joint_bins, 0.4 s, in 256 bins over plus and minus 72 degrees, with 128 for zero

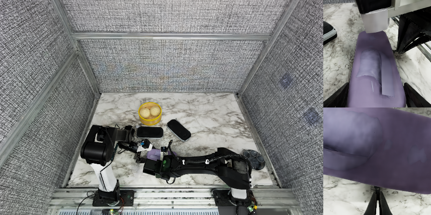R joints 77 112 75 -48 17 72, 132 45 28, 31 1 -95, 7 -100 1, 4. L joints -8 107 45 -39 64 102, 213 121 37, -21 -88 -44, -97 23 0, 82. Camera -121 68 877, 64 -1 -77, 0 -100 0

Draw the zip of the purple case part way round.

129 134 137 123 129 136 0 128 128 128 128 128 128 168
